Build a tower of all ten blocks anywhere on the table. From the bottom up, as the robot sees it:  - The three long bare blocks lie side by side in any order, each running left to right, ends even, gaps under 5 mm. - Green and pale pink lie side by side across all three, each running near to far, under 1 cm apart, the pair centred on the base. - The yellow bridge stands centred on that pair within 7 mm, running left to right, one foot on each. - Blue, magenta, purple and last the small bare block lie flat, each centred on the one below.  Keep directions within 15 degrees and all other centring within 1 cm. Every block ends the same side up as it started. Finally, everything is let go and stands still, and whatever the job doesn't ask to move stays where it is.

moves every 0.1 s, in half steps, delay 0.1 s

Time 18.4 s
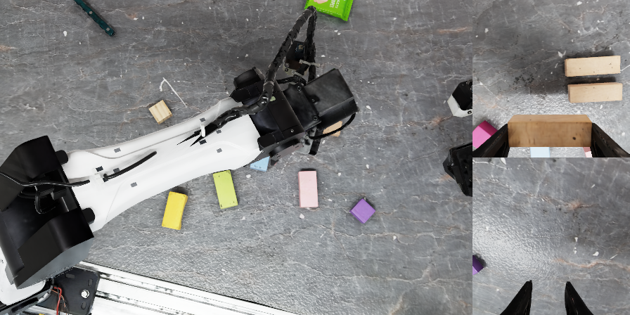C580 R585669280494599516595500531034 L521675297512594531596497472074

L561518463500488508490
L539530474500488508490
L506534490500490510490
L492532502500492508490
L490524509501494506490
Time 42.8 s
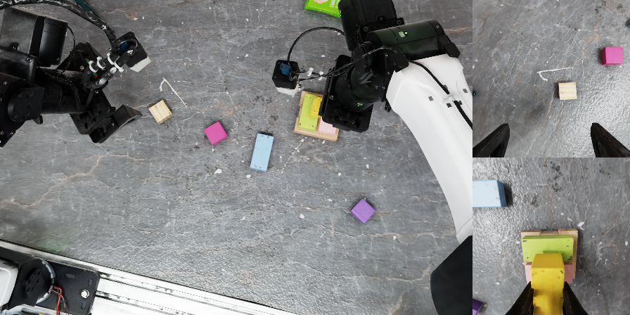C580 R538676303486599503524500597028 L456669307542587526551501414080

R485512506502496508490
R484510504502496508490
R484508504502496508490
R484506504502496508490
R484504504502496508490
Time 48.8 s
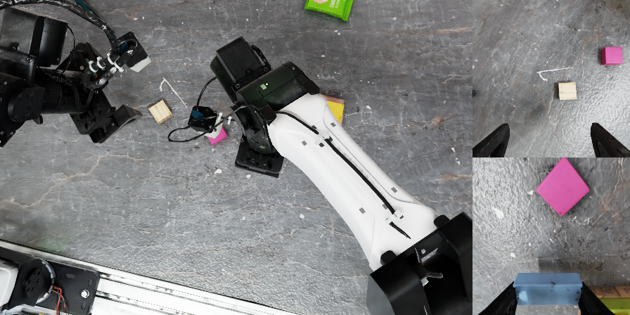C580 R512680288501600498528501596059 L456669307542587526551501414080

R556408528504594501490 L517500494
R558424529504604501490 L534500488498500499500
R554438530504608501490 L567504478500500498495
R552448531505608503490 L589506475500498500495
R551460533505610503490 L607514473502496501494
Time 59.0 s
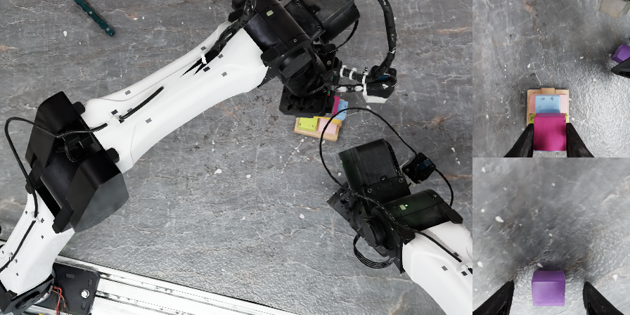C580 R553688263512599512571500430070 L536668302548587488478499403029

L503494503
L503492503
L500492502
L500492502
L500492502
L500492502
L500492502
L500492502
L500494502
L500494502
L500494502
L500494500
L500494500
L500494500
L500494500
L500494500
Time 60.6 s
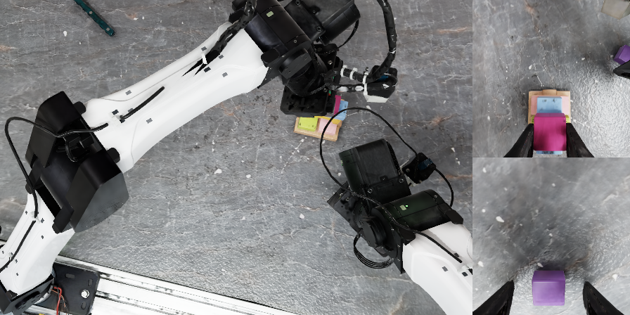C580 R553688263512599512571500430070 L537668303548587488478500403029

L500494500
L500494500
L500494500
L500494500
L500494500
L500496500
L500496500
L500496500
R500500500500500500460 L498496500501500498522
R500500500500500500460 L499498502501500498522
R500500500500500500470 L499500502500500500520
R500500500500500500490 L501502504
R500500500500500500492 L500504502
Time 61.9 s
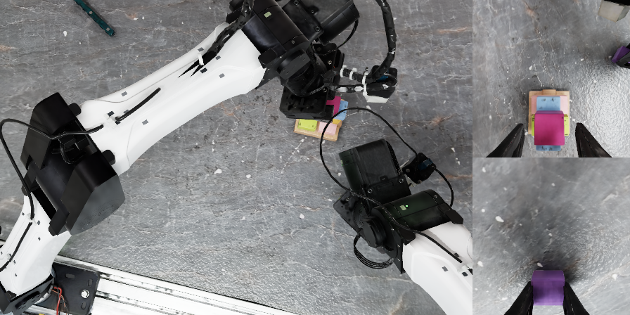C580 R553688263512599512571500430029 L537667302549586489478500403050

R500500500500500500492 L500504502
R500500502500500500492 L500504502
R500474500 L500470502
R500448500500500500471 L498434500
R499448502 L464446502498488499500
R498460509 L422490500492476502500
R495456514500496500490 L371540493487462505505
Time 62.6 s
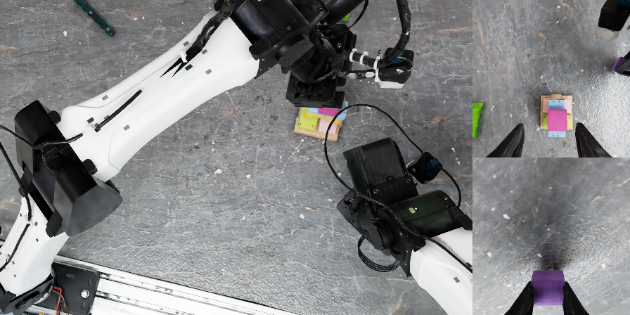C580 R553682262512598513571500430029 L536656303553585492479504402050

R492440520498492499490 L364526516496452493505
R478414555500480500490 L368510531506446482508
R468404575500472500490 L378504539513444478506
R463416589496462499490 L382514540516444480508
R460432590493456497490 L379528537514444482505
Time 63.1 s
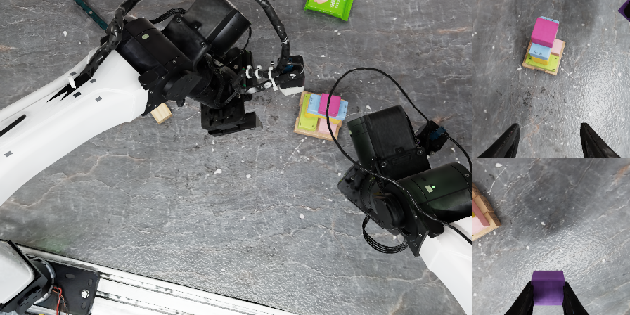C580 R550668272510598517577503437029 L505663300553585501509496400060

R457448595491452496490 L377538535513446485507
R454454599493448496490 L375540536513446485505
R454466601493448497490 L381546534513448487500
R455476597493448497490 L384550531514452489500
R464500574493456497490 L412554529514462490500
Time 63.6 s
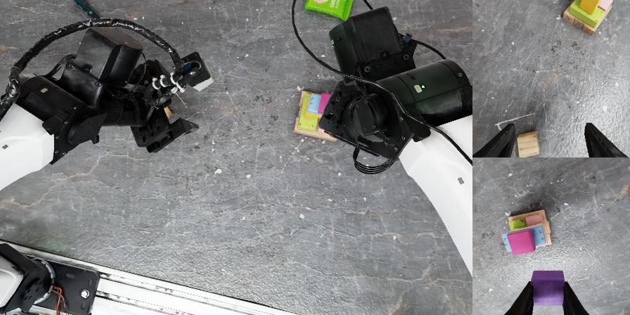C580 R541657294506598518592501461029 L478672302555580522542497409068

R471518558493464497490 L437554527513472493500
R484528528494478499490 L471544525513484495500
R490524517496486501490 L491536521511492495500
R493518512500492502490 L498534519508494498500
R493518512 L495542514504494499500
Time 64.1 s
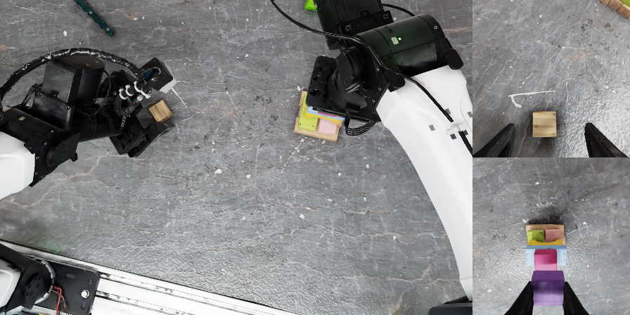C580 R537659302505599515597499477029 L468680304555577534553499415068

R493520512 L494542508
R493518512 L491542504
R493516514 L491536504
R493516514 L493532504
R493512512 L491526504
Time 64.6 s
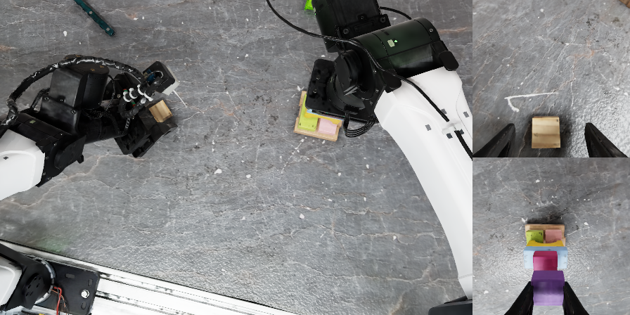C580 R537661301505599515598498478029 L469684305555576535554500416068

R491510512 L490524502
R493508512 L490522500
R493508512 L489524498
R493508512 L489524496497496505500
R494508510 L489524496497496505500
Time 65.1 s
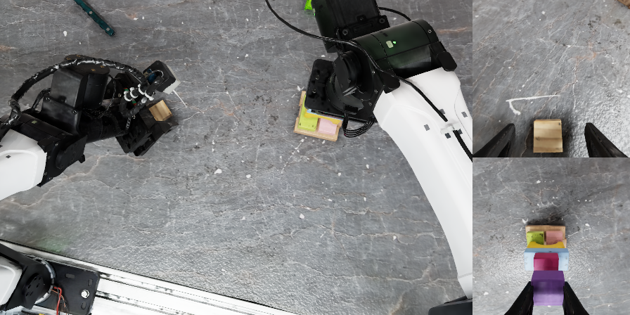C580 R537661302505599516598499478029 L469684305555575536554500416068

R496508507 L489520496
R497508505 L492512500
R498508500 L497504503
R500506500
hold
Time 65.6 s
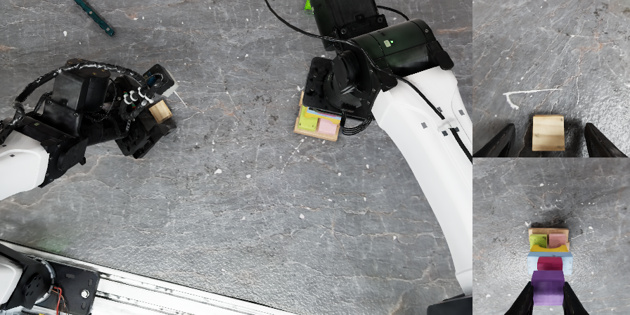C580 R536662303504599517598500479029 L468687305553577536555500417068

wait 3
R502506500
R502510500498502500490
R502512500
R500512500
R498508500
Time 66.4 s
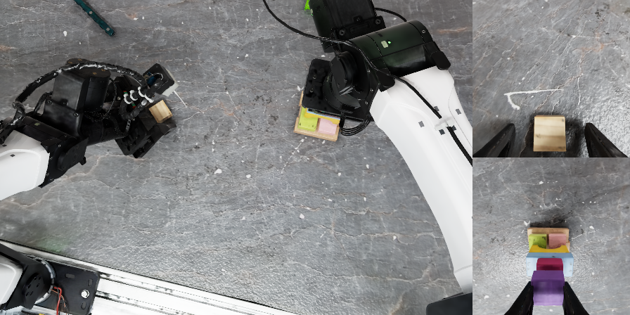C580 R536664303504599516598500479029 L468687305553577536556501417068

hold
hold
hold
hold
hold
R500500502502502500522 L500500500500500500460
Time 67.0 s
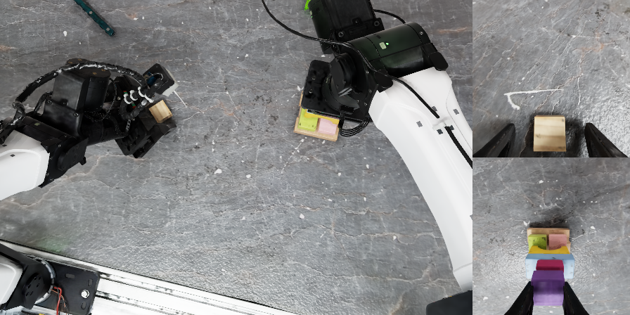C580 R536665303504599516598500479029 L468687305553577536556501417068

R500500502500502500522 L500500500500500500460
R502500500500502500520 L500500500500500500470
L500500500500500500491
L500500500500500500492
L500500500500500500492
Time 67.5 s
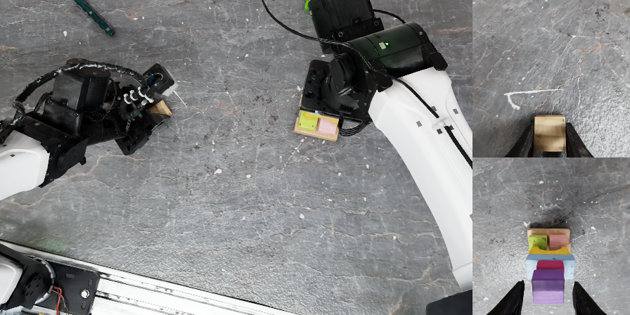C580 R536665303503599516598500478050 L468687305553577536556501417029

L500500500500500500492
R500468498 L500472498500500500472
R501436498 L500442498
R516426498502504500500 L518412496500506500490
R533430498502508500500 L537388501503512497490
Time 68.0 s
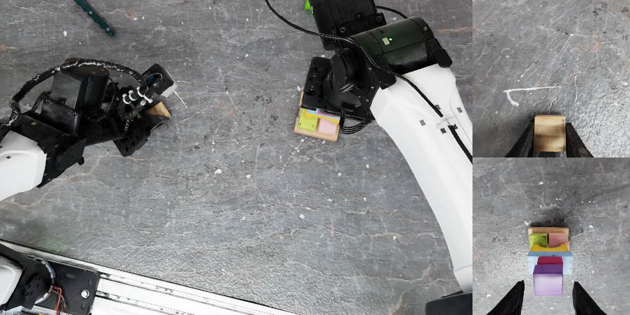C580 R536661304503599516598501478050 L467684304553577535556500417029

R564462485497516497500 L577390496501526498490
R587472484498522499500 L603404484496538501490
R602478488501526498500 L626420476495546503490
R605482485502526500500 L634436475493550504490
R602486488506526499500 L637452470493554506490
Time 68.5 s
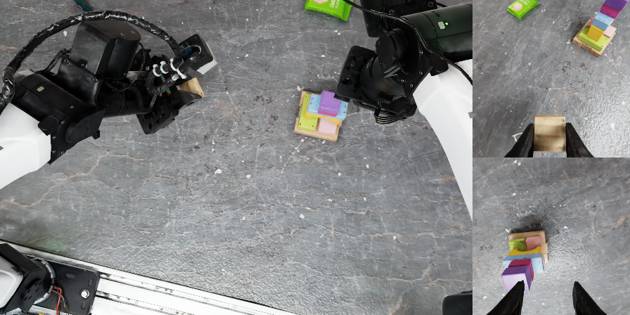C580 R549658303506599513594499466050 L486663307560575528539503408029

R597492494508526498500 L637454470493556504490
R590494497510524500500 L641454471495558503490
R582494501510522500500 L643456470496558501490
R571492504512518497500 L639462469496558501490
R559488505512514497500 L634470466496558501490
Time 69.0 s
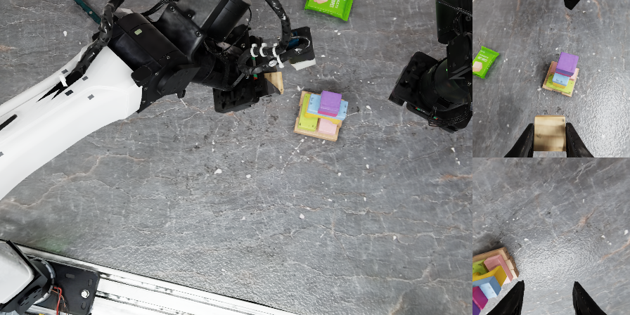C580 R569662301508599510586498449050 L517654306564576507507503400029

R544484504510510498500 L607486466495552503490
R534480504510508498500 L582500464495544503490
R521478503510504498500 L539516464493530504490
R511478502510502498500 L511522469493520504490
R506478501508500498500 L498518476492514502490
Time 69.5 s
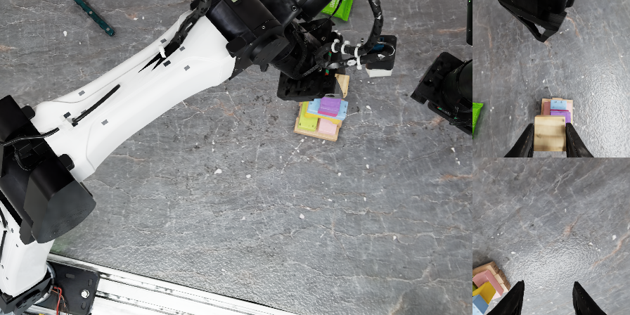C580 R576664301509599510582498443050 L537654305563577491483503402029

R504474501508500498500 L500512482496510499490
R504472501508500498500 L500510484496508499490
R504472501508500498500 L500510484496508499490
R504476501508500498500 L503502487495508497490
R504484501 L503500487497508497490
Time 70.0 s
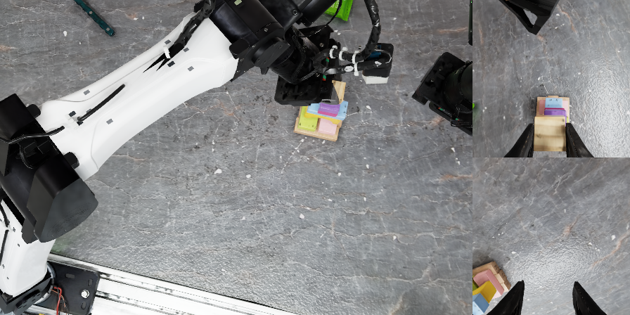C580 R576662301509599512582499443050 L536656304562578489481501402029

R502494501 L503500487497506497490
L503500487497506497490
R502504501 L504500489497506497490
R502504501 L504496493497504497490
R500504502 L503496495
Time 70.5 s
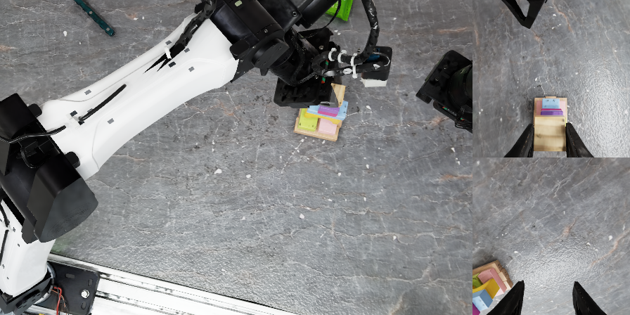C580 R577660301509599514582500443050 L536657303562577487479500402029

R500504502 L501496498
R500504502
R500504502
R500504500
R500504500
R500504500
R500504500
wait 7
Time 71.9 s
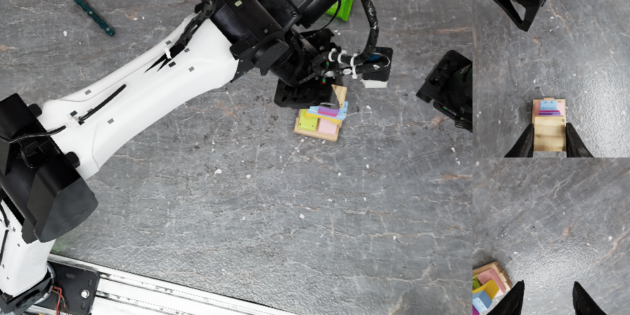C580 R577660301510599514582500443050 L537656302563577485478500403029

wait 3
L500504502
L500510502
L500514502500498500490
L500518502
L498522500
L498520500
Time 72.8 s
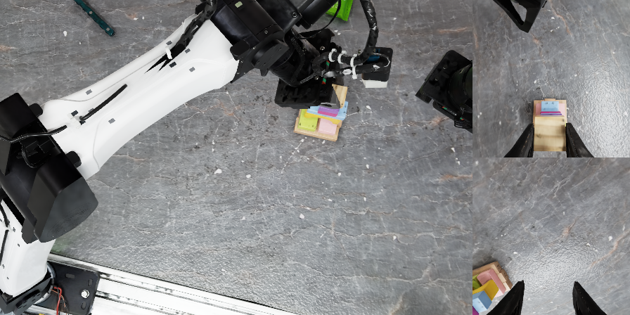C580 R577660301510599514582500443050 L537657302563576486478500403029

L498514500
L498510500
L498512500
L498512499
L498512499
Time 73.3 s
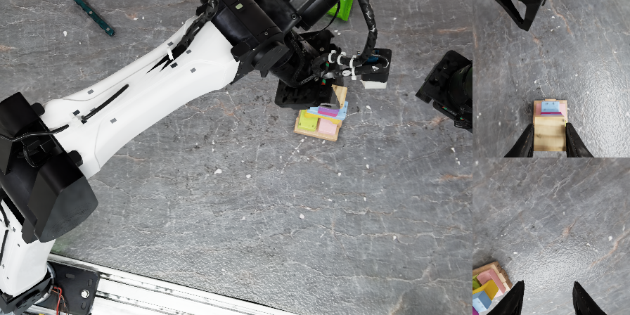C580 R577660301510599514582500443050 L537658303563576486478500403029

L498510499
L498504500
hold
hold
hold
